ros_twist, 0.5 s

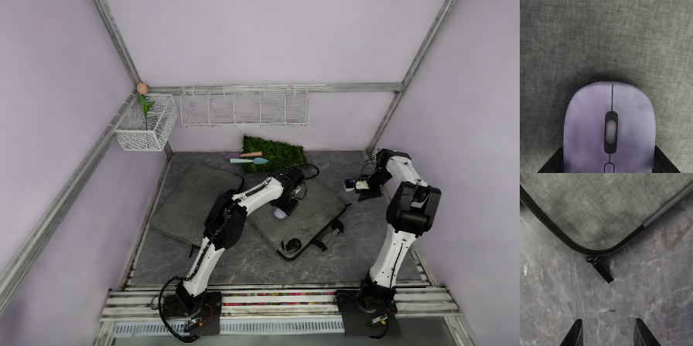R 397 -384 80, 2 23 -97, 100 -1 2, 35. L 352 -46 60, 17 -15 -97, -67 -75 0, 57. Camera -119 72 875, 64 -1 -77, -2 -100 0

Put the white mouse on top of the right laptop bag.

right_twist: {linear: {x: -0.001, y: -0.001, z: 0.000}, angular: {x: 0.00, y: -0.01, z: 0.00}}
right_gripper: {position: 0.034}
left_twist: {linear: {x: 0.000, y: 0.001, z: 0.000}, angular: {x: 0.00, y: 0.00, z: 0.00}}
left_gripper: {position: 0.016}
